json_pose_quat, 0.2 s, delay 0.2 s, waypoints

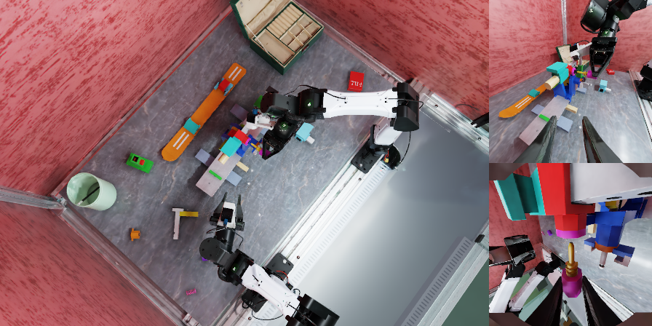R 264 2 182, -4 70 -71, 4 -71 -71, 23. L 256 177 189, 49 -86 -14, -87 -49 0, 34. Camera 149 255 1323, 13 -16 -98, -77 -64 0
{"right": {"position": [0.264, 0.002, 0.182], "rotation": [0.381, -0.924, -0.027, 0.010], "gripper": 0.023}, "left": {"position": [0.256, 0.177, 0.189], "rotation": [0.331, 0.653, -0.379, 0.566], "gripper": 0.034}}

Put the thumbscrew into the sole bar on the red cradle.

{"right": {"rotation": [0.378, -0.925, -0.028, 0.011], "gripper": 0.000}, "left": {"rotation": [0.329, 0.654, -0.379, 0.566]}}
